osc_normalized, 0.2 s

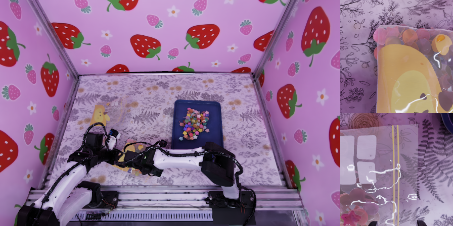R 139 42 61, 30 1 -95, -41 -90 -14, 34. L 201 216 62, 43 -38 -82, -41 -89 19, 32. Camera -169 -45 979, 55 1 -84, 0 -100 -1

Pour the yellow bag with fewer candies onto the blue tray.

[0.004, 0.000, -0.068, -0.001, 0.007, 0.007, 0.30, -0.004, 0.000, -0.074, 0.000, 0.000, 0.000, 0.30]
